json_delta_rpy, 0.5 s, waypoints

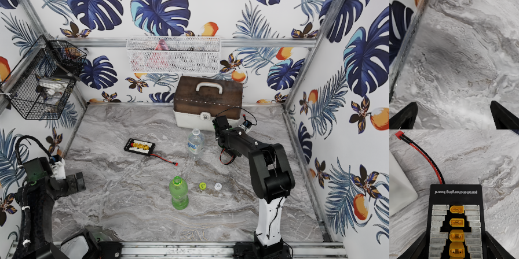R 444 -263 63, 45 -46 -76, -72 -69 -1, 68. L 214 416 111, 46 17 -87, 34 -94 0, 92. Camera -122 -60 885, 62 0 -78, 0 -100 0

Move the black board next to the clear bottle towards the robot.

{"right": {"position": {"x": -63.8, "y": 66.5, "z": 164.5}, "rotation": {"roll": 6.2, "pitch": -11.9, "yaw": -6.7}, "grip": 0.30}, "left": {"position": {"x": -0.2, "y": -0.1, "z": -0.2}}}
